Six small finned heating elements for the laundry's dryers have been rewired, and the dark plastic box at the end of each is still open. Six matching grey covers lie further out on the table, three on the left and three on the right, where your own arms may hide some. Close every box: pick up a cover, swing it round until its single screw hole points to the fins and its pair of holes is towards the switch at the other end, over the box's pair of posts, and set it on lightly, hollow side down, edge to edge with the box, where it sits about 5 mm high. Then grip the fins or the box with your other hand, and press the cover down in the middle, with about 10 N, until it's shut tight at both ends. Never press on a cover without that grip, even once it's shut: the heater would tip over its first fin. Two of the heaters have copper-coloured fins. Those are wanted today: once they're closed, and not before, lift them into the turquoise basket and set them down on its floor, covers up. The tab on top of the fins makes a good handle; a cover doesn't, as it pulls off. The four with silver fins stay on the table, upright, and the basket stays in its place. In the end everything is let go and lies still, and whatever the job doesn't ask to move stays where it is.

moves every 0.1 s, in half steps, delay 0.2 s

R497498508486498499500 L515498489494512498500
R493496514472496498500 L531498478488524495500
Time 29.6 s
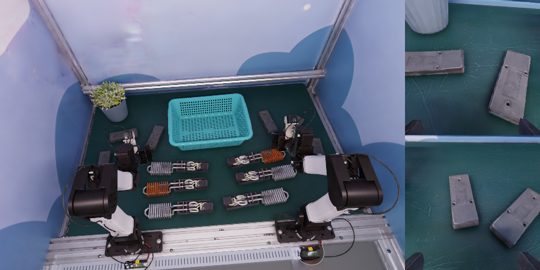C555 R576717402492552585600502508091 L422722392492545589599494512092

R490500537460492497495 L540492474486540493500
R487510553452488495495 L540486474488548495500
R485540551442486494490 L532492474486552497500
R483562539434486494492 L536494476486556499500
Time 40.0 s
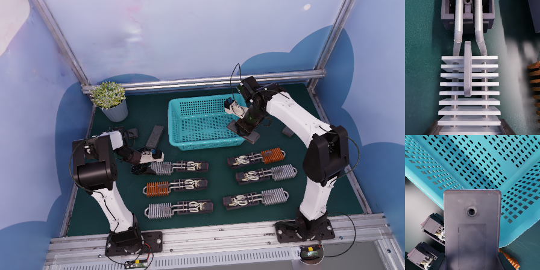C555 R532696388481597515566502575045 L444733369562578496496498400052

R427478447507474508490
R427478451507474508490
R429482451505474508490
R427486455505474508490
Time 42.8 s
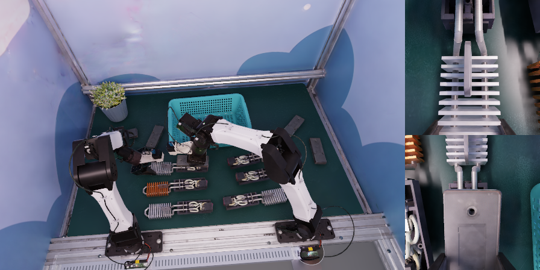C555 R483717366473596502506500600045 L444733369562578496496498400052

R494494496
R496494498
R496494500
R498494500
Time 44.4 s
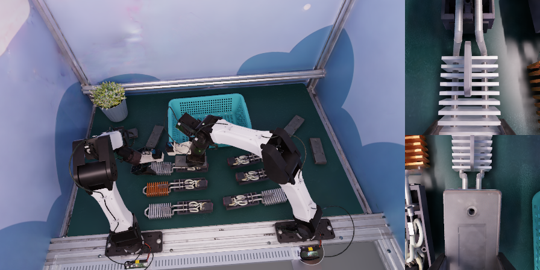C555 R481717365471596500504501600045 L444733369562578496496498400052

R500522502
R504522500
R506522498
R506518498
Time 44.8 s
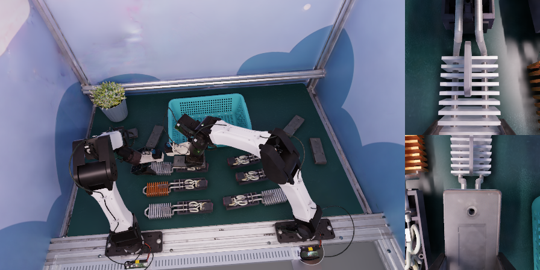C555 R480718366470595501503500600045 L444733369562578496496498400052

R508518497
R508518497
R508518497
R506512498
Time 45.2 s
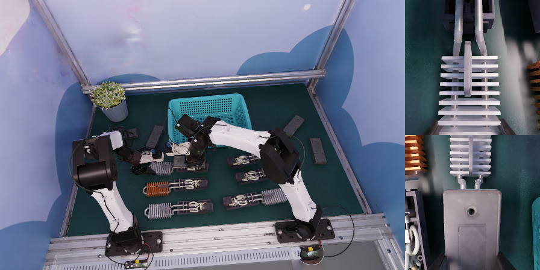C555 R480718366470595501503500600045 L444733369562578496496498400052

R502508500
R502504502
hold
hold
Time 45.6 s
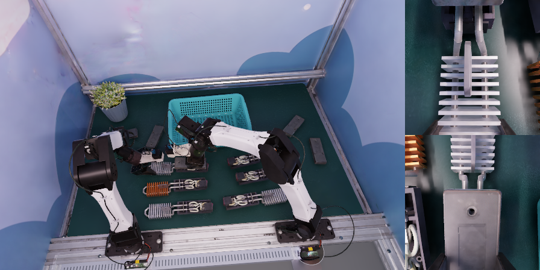C555 R481720365470596501503500600045 L444733369562578496496498400052

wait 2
R502506500498500498490
R502514500
R504514500498500496490
R504514500
R502514500498500496490
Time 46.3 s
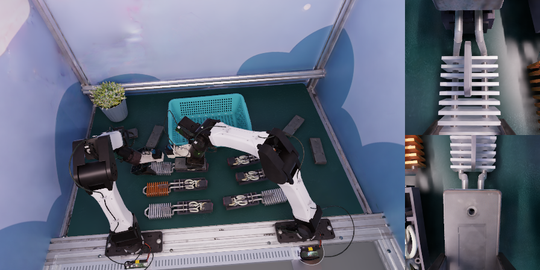C555 R481721365471596500503501600045 L444733369562578496496498400052

R502510500
R500508500
R500506498
R500506498
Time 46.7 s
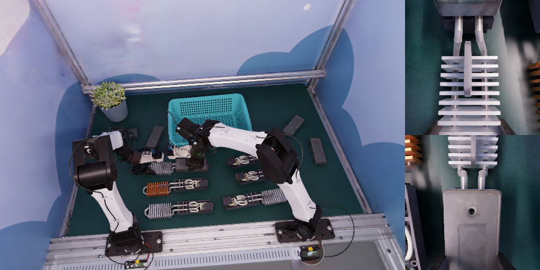C555 R481723365473596500504501600045 L444733369562578496496498400052

R500506498
R500506498
R500504500
R500504498
R500504498
R500504498
R500504498
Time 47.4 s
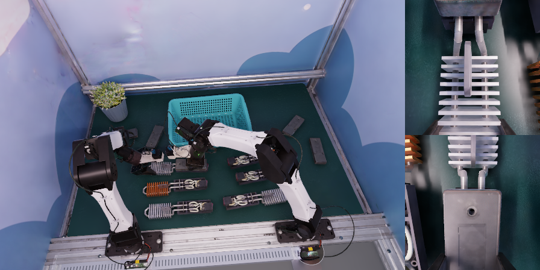C555 R481723365473596500504501600045 L444733369562578496496498400052

R502508500
R502512500
R508522497498500496490
R514530493496500494490
R519536491495500492490
R519536491495500492490
R521540489495500490490
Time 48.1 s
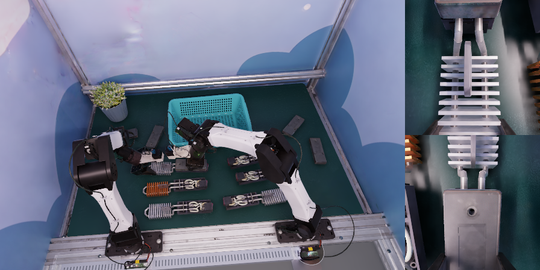C555 R481723365473596500504501600045 L444733369562578496496498400052

R523540487493500488490
R525546486493500486490
R529550484491500483490
R531556484491500481490
R531556484491500481490
R529556484491500483490
R529556484491500483490
R529556484491500483490
R529556484491500483490
R529556484491500483490
R529556484491500483490
R529556484491500483490
R529556484491500483490
R515530491497500492490
R500504500500500500490
R500504500
R502506498498500498522
R502506498498500498522
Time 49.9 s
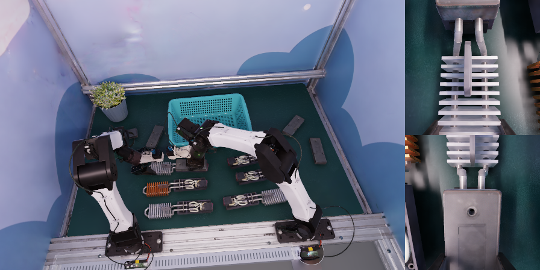C555 R482724365473596499504502600045 L444733369562578496496498400052

R502504498500500500516
R500486500
R498474500504500506500
R498472502504500506500
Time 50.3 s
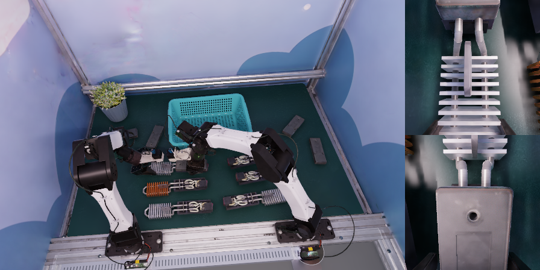C555 R482728365476597497504504600065 L444733369562578496496498400052

R508446499502500504500 L500498496498500500524
R520422497 L500496494496500498524
R546404501504506504500 L503474490494500498519
R568398506506510506500 L503454486492500497500
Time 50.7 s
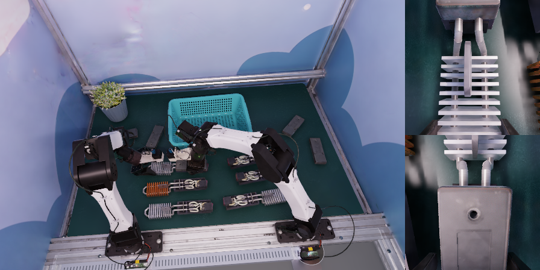C555 R483726365475597497504504600065 L444733369562578496496498400066

R590424510503520508500 L501438488
R601454512502528506500 L498426494
R594480510500530504500 L498422494504500500500
R582492509502532506500 L509424485
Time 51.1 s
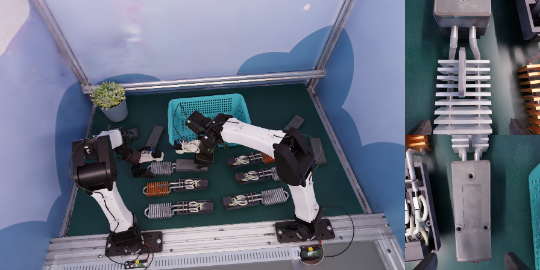C555 R492712365471596502510501600065 L444730367563578493496494400075

R577494511504532506500 L520428473506500500500
R581492513505534508500 L528430468
R555490518506526506500 L526446472
R557492520508526506500 L535456460498498498496
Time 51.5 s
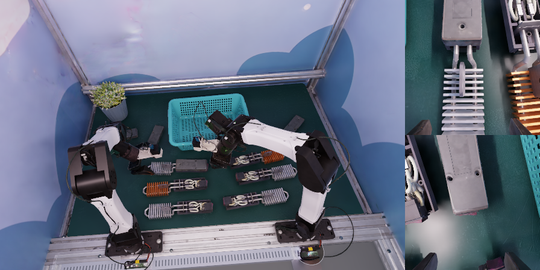C555 R507712363471596504525503597065 L446721366562578495495497400075

R563496520506528504500 L543462449
R583502515504532504500 L556458437
R563496518506526502500 L541462457
R561496522508524504500 L537464454500494494500
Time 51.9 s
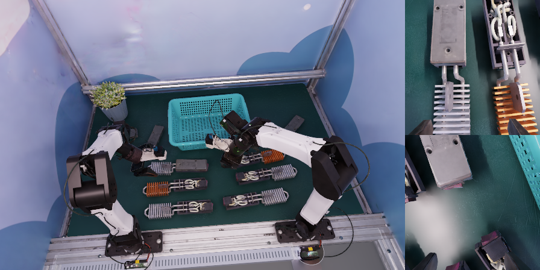C555 R518712364470595509538504592065 L451716360561579494494498400072

R567498524508526504500 L537468446500492494500
R583504521506530504500 L546464433501494492500
R561500520506524502500 L539464454504494492500
R557500522506524502500 L533478454503490490494
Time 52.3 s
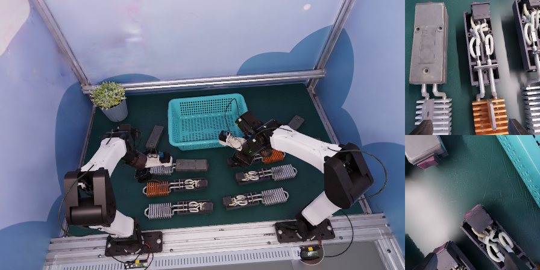C555 R529712366470594514550503586065 L457712352561579494494497400072

R561502524506524504500 L530494444499488488494
R582508527506530504500 L535500428501490486500
R561502522506522502500 L529490458505492486500
R555500524506520502500 L524498463507490484500
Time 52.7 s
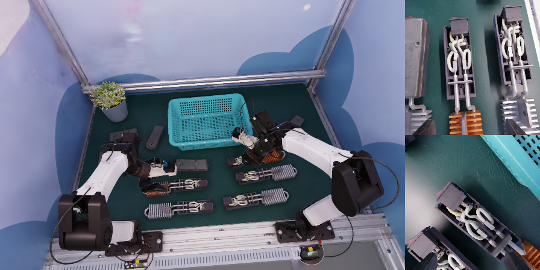C555 R539713368471594519562503578065 L461711342562579495496497400067

R558502526506522504500 L522514461505490484500
R580508529506528504500 L522528441505490484500
R561506522506520502500 L520512463507492486500
R555504522508516503500 L513516479505492488500
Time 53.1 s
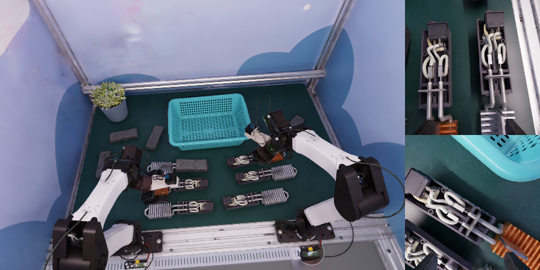C555 R550714372473593524573503568065 L464715332564577498499498400067

R559502524508518503500 L507526482501494488500
R578506527508524503500 L502544472499494490500
R561502522508518501500 L503528482503496490500
R557502522508516501500 L504504500509496491500
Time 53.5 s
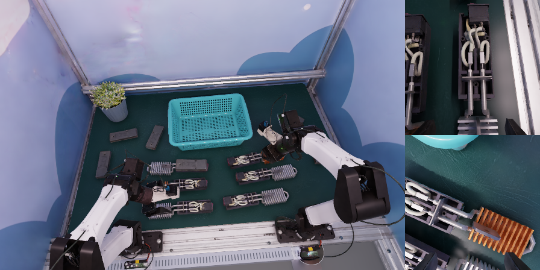C555 R560715375476593529582504557065 L465721325566575498501496400067

R561502522510516501500 L507488514511496491500
R578504527510522501500 L507486514509498491500
R561504520508516501500 L507488512506498492500
R559504522508516499500 L507488510506498492500
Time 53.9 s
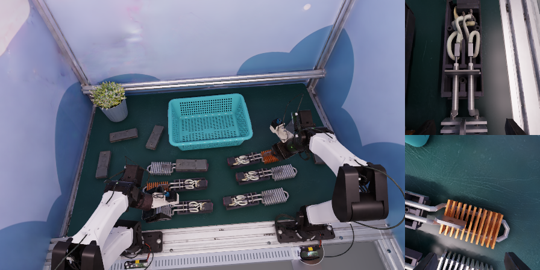C555 R571716378479592534589503546065 L464725322566575498502496400067

R565508522506518500500 L505490508506498494500
R581512523506524500500 L504492506504498496500
R565514518504518498500 L502496504
R561512520504516498500
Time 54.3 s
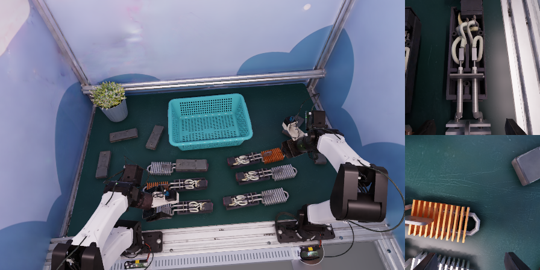C555 R581716381484590539594502534065 L465723323568573500502498400067

R567512522506518498500
R585514525506524498500
R569510522506518498500
R567508524506518498500
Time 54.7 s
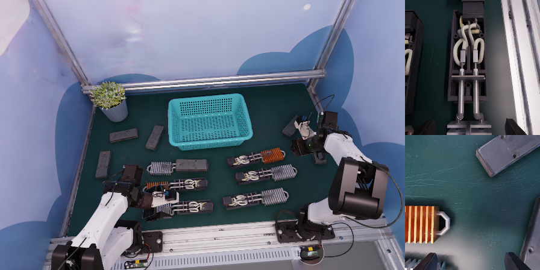C555 R592718383489590542598502522065 L465723324569573501503498400067

R568504528506518498500
R572504531506520498500
R570500531508520497500
R556500528508516497500
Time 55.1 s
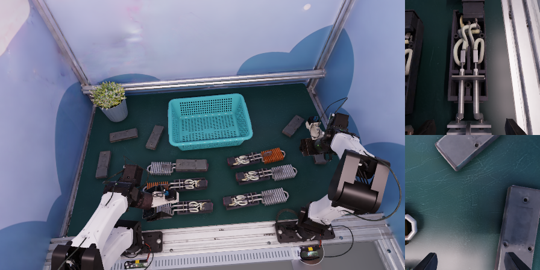C555 R602721384493590543599503510065 L465723324569573501503498400067

R549502525506514496500
R545504523504512498500
R541504523504510498500
R537502520504510496500
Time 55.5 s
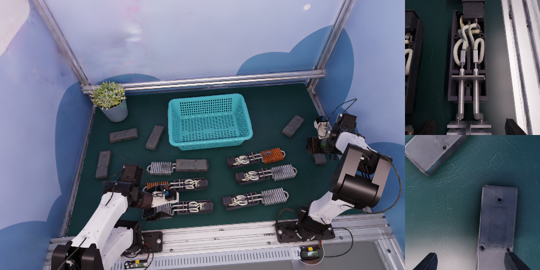C555 R609722386497590544600503502065 L465723324569573501503498400067

R533502520504508496500
R533502518504508496500
R535502518504508496500
R533502518504508496500
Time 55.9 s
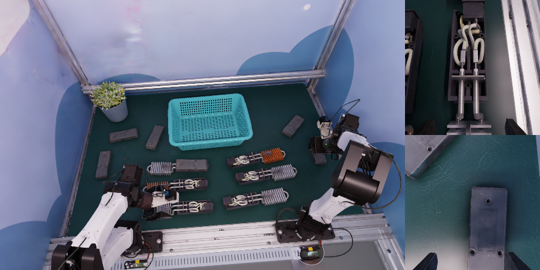C555 R612723387498589545600503499065 L465723324569573501503498400067

R527498518504506496500
R521496515504504496500
R519496515504504496500
R519496515
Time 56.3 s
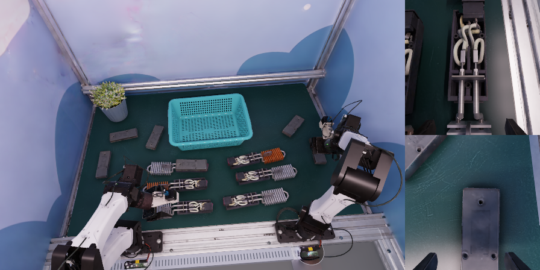C555 R614724387499589545600503497065 L465723324569573501503498400067

R517496513
R515496511
R510498507
R506500502
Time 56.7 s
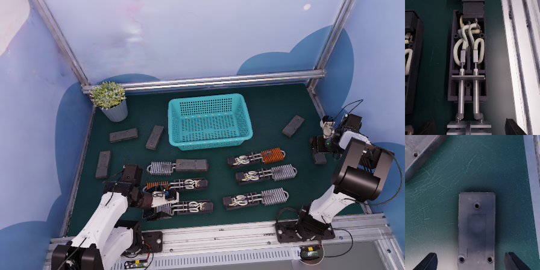C555 R615724389500589546600502496065 L465723324569573501503498400067

hold
hold
hold
hold
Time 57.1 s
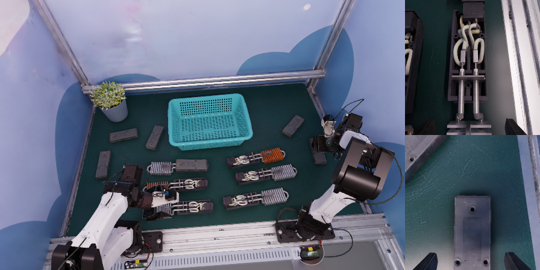C555 R616724390501588547600501495065 L465723324569573501503498400067

L486512501500502500509
L472526502500502500509
R502516502 L466534502502502500506
R504528504 L472534492502508500500
R504536504502502500500 L479530487504510498500
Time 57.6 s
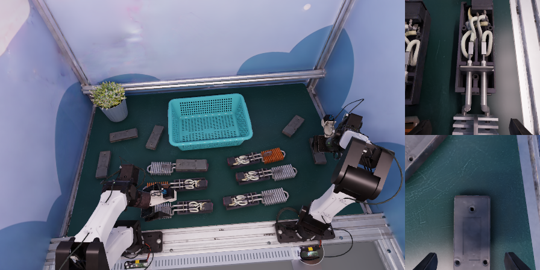C555 R616724390501588547600501495065 L462725326568573503507498400075

R502532502 L485522489506510498500
R498528496 L489522487504510498500
R496526494 L493520486502508498500
R495526492498500502500 L491520485500506498500
